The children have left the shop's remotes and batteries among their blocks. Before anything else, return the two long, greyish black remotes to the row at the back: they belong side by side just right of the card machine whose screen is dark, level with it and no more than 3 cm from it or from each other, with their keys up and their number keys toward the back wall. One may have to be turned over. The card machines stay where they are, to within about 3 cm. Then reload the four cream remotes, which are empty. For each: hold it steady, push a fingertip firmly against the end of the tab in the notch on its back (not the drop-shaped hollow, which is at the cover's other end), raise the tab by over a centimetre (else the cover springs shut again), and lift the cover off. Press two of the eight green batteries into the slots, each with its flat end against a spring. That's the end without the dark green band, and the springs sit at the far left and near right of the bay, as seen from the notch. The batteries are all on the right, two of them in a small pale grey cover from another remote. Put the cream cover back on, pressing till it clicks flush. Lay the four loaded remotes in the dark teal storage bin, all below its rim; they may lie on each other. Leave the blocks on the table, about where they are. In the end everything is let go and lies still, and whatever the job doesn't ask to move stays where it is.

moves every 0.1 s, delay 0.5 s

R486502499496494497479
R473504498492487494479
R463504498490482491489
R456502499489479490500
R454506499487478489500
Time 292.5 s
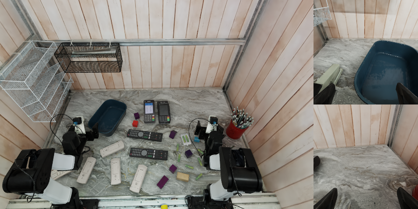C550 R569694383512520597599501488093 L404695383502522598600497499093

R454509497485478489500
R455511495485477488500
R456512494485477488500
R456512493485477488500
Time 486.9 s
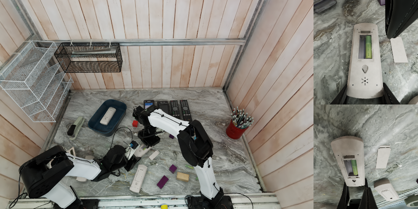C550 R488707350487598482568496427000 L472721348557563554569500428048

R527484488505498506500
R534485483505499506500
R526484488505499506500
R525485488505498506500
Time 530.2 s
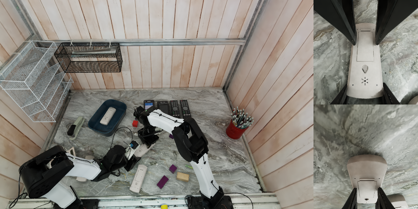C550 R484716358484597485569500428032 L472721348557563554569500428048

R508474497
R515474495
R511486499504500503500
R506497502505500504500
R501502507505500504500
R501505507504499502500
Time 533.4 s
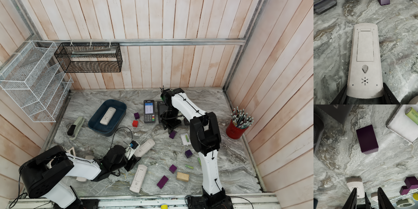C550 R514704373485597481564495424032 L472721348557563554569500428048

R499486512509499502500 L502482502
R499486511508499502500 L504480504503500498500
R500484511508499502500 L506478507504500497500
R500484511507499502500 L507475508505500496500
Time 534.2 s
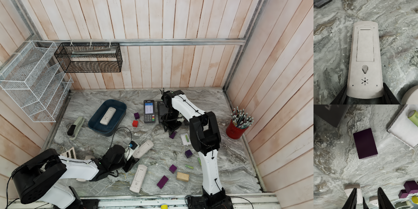C550 R515707373485597480566494425032 L470720346554567551569499428048

L513474513508500493500
R500502498 L513474513508500493500
R500502498 L513474513508500493500
R501502498 L512475513508500493500
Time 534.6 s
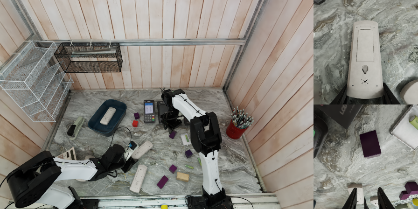C550 R514704375485598485567499426032 L469720345552569550569499428048

R501502498 L512476513508500493500
R500502498 L511478511507500493500
R500502498 L508483509506500495500
R500502498 L506489506504500496500
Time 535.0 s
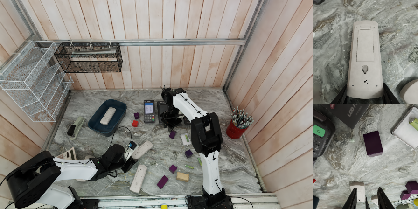C550 R514703375484598487567501426032 L469720344552570549569499428048

R501502498 L503494504503500498500
R500502499 L502497502
R500502499 L500500501
R500502499
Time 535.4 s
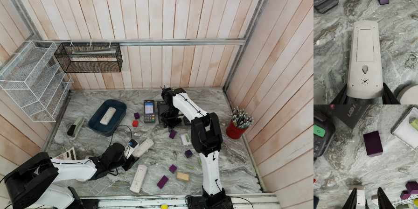C550 R514703375484598487567501426032 L471716346554566552569499428048

hold
L499502499
L499502499
L499502499
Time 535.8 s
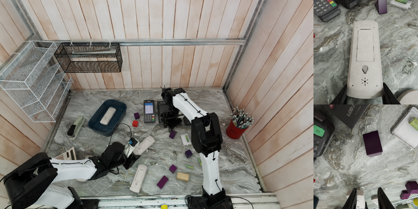C550 R514703375484598486567500426032 L472713348556563554569499428048

L499502499
L499502499
L499502499
L499502499
L496496503499499501500
L493490506498498501500
L485483516496496502500
L477479525495494503500
L472481528494493505500
L478493515493496505500
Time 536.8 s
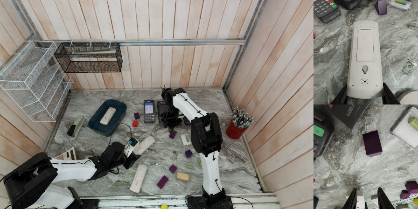C550 R514703375484598486567500426032 L472713348557563554569500428048

L478498511491497505500
L475498513491497505500
L471491521491496505500
L480492516493497504500
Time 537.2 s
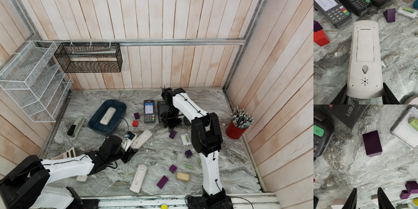C550 R514703375484598486567500426032 L468706355553563557574500432048

L481495514492498504500
L478500513490498504500
L472499519489496505500
L478500514491497504500
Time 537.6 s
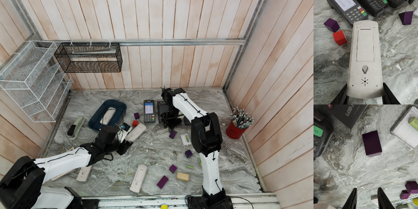C550 R514703375484598486567500426032 L460703363546568557578500437048

L480499513491498504500
L479500514489498503500
L473497521489496504500
L479499514491496503500
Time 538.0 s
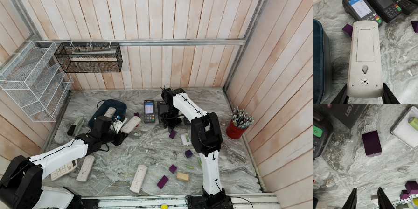C550 R514703375485598486567500426032 L453697371541570558581500442048

L480499511491497503500
L478501512489497503500
L473497521488495503500
L478500514490496502500
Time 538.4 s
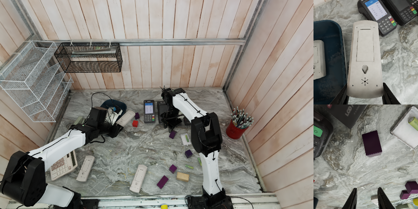C550 R514703375485598486567500426032 L446693379536574557584501446048

L479501512490496502500
L478502511489496503500
L481504511489497502500
L484507506491497502500
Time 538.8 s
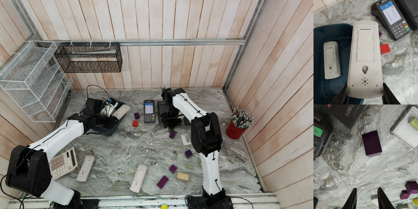C550 R514703375485598486567500426032 L439689387530577556587501451048

L490514496491499501500
L495522494492500501500
L495526496493499500500
L495534497494499500500
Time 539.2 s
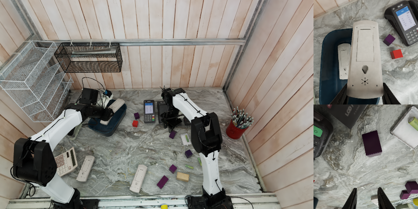C550 R514703375485598486567500426032 L433684395525580555590502456048

L496542497495499500500
L496548497496499500500
L497548498497499500500
L497542500
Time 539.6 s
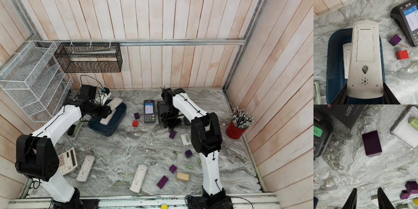C550 R514703375485598486567500426032 L430685397524582553590502457048

L497535503
L497530503
L497523502
L497521500
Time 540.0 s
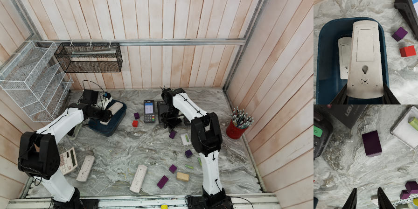C550 R514703375485598486567500426032 L430695395523583550590501457048

L497521499
L496522497497499500500
L496524496496499500500
L496524495496499500500
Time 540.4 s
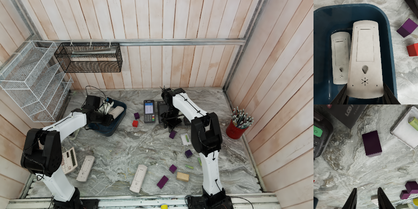C550 R514703375485598486567500426032 L430704396523583551590501457048

L496523495496499500500
L496523495496499500500
L496520495496499500500
L496517495496499500500
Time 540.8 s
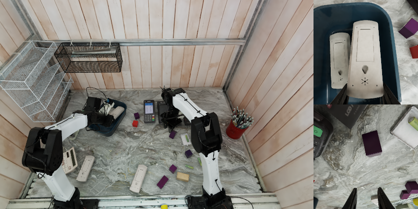C550 R514703375485598486567500426032 L430706397523582552590501457048

L496515495496499500500
L496515495496499500500
L496515494496499500500
L495515494496499500500
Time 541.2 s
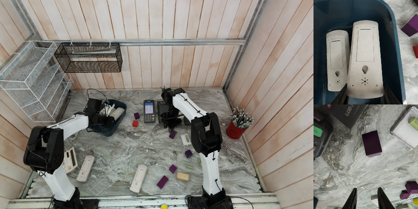C550 R514703375485598486567500426032 L430709397523582552590501457048

L496513494496499500500
L498508496497500500500
L500503498
hold
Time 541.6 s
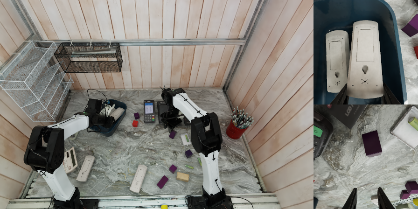C550 R514703375485598486567500426032 L430709397523582552590501457048

hold
hold
hold
hold
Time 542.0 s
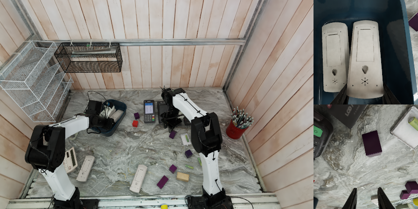C550 R514703375485598486567500426032 L429713396523584550591501458048

L500500499499500499514
L500500499499500499507
hold
hold
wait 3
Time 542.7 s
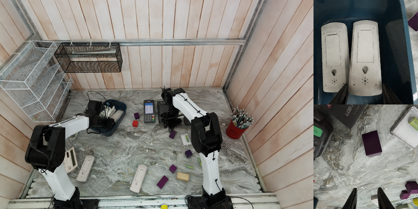C550 R514703375485598486567500426032 L429713396523584550591500458055

L497477503
L494453508
L494444509
L496445505
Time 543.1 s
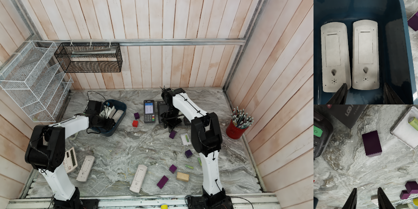C550 R514703375485598486567500426032 L429713396524584549591500457056

L501464491
L505478484
L513489474500500500500
L521492467
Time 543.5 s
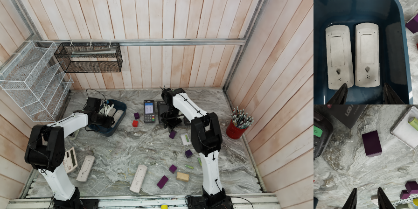C550 R514703375485598486567500426032 L428707398523584548591499458056

L524494465503498500500
L524493469505497500500
L522493473507495500500
L521494471507494500500
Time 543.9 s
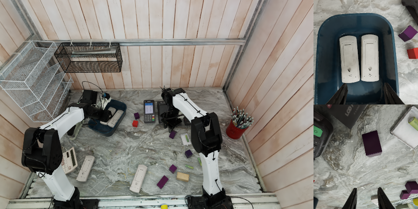C550 R514703375485598486567500426032 L427698398523584549591499458056

L516492481507494500500
L516492482507494499500
L517493480507494499500
L519497472507493499500
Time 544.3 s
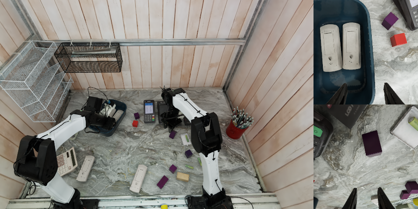C550 R514703375485598486567500426032 L435699385525585546590497456056

L516494479506494499500
L515493481507493499500
L515494480507493499500
L518497472507493499500
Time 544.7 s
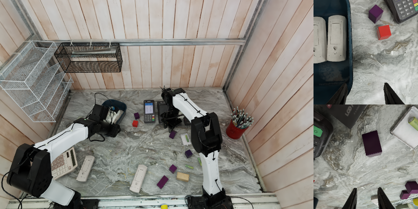C550 R514703375485598486567500426032 L442700376525585547590498457056

L515496478506494499500
L513495481507492498500
L514496479507491498500
L518498472507492499500
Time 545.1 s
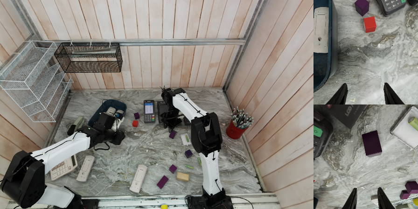C550 R514703375485598486567500426032 L449701366524584549591498458056

L514496480506493498500
L511496482506491498500
L510497479506490498500
L516499471507491499500
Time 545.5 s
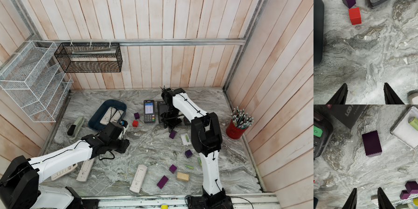C550 R514703375485598486567500426032 L456702356524583550591499458056

L510499477506493499500
L507500480505491500500
L506503479505490501500
L512505472505491501500
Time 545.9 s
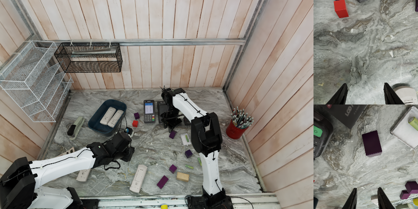C550 R514703375485598486567500426032 L464703347524582552591499459056

L510503479505492501500
L508501486506491499500
L507499491506491498500
L508500490506492499500
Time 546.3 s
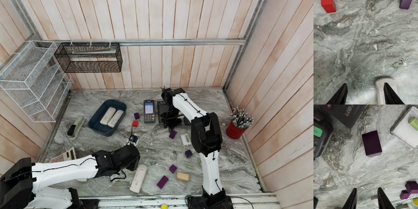C550 R514703375485598486567500426032 L471703338526580554592498460056

L508500490506493499500
L503502497506494499500
L499503502506494499500
L497504505506495500500
